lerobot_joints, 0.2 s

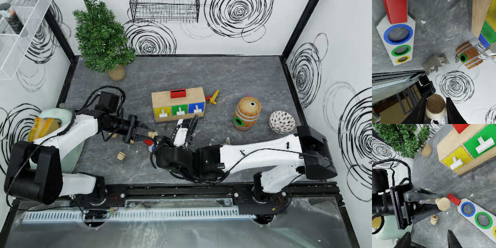R joints 86 81 54 -14 43 86, 138 60 201, 71 52 -47, 1 -68 -73, 46. L joints -15 72 38 -33 57 -84, 202 111 128, -1 -86 -52, 84 -28 46, 25. Camera -199 -8 881, 51 -2 -86, -2 -100 1
{"right_j1.pos": 86.3, "right_j2.pos": 80.9, "right_j3.pos": 53.8, "right_j4.pos": -14.5, "right_j5.pos": 42.5, "right_j6.pos": 86.3, "right_grip.pos": 49, "left_j1.pos": -14.8, "left_j2.pos": 72.4, "left_j3.pos": 38.3, "left_j4.pos": -32.9, "left_j5.pos": 57.0, "left_j6.pos": -83.8, "left_grip.pos": 27}

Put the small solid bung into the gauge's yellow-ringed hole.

{"right_j1.pos": 86.4, "right_j2.pos": 80.8, "right_j3.pos": 54.1, "right_j4.pos": -14.4, "right_j5.pos": 42.5, "right_j6.pos": 86.4, "right_grip.pos": 50, "left_j1.pos": -13.7, "left_j2.pos": 70.0, "left_j3.pos": 40.5, "left_j4.pos": -44.1, "left_j5.pos": 70.5, "left_j6.pos": -96.2, "left_grip.pos": 16}
